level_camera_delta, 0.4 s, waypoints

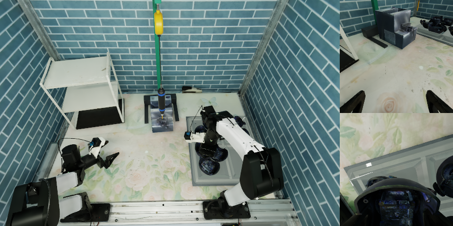R 177 777 397, -8 100 0, 26 2 97, 76. L -281 794 408, 67 29 69, 72 -1 -70, 89. Camera 896, 1 78 62, 100 -1 0

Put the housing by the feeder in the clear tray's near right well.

R660507457502535500489 L500500500500500500501
